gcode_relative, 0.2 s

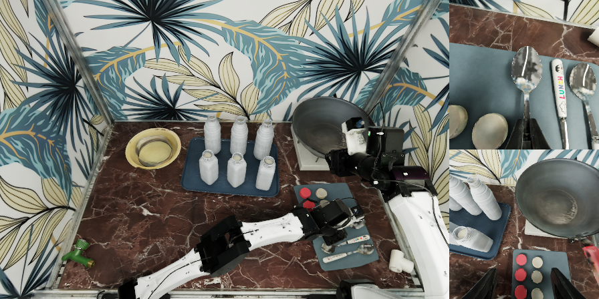R 343 -280 287, 73 11 -67, 14 -99 0, 58. L 227 -340 39, 21 -71 -67, -96 -28 -1, 9. Camera -97 51 884, 61 -1 -79, 0 -100 1

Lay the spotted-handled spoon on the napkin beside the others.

T1 G91 G1 X0.0 Y0.0 Z0.0 A0.0 B0.0 C0.0 S58.3
T2 G91 G1 X0.2 Y-2.4 Z-5.3 A0.0 B0.0 C0.0 S0.0
